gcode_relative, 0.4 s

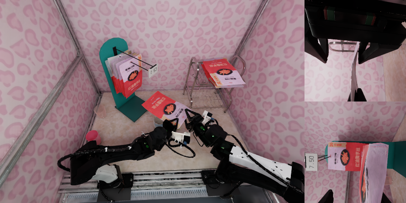R 262 -106 295, 89 46 6, 7 0 -100, 50. L 232 -50 277, 76 -64 -6, -10 -3 -99, 4. Camera -145 95 870, 66 -2 -75, -3 -100 0

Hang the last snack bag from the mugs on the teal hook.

T1 G91 G1 X-14.3 Y-5.4 Z-4.6 A-0.1 B0.1 C-0.1 S50.5
T2 G91 G1 X-1.4 Y2.1 Z0.9 A-0.4 B0.5 C-0.1 S0.1
